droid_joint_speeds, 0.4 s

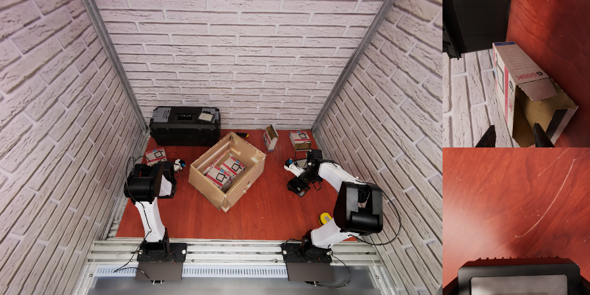R joints -8 91 56 -44 -9 -45, 306 -327 64, 20 12 -97, 60 -80 3, 90. L joints 2 113 32 58 -30 79, 420 396 48, 78 51 -36, -31 -18 -93, 36. Camera -128 71 893, 63 -1 -78, 0 -100 2

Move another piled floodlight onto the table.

[0.32, -0.43, -0.48, -0.15, -0.21, -0.77, 0.47, 0.00, 0.00, 0.00, 0.00, 0.00, 0.00, 0.62]
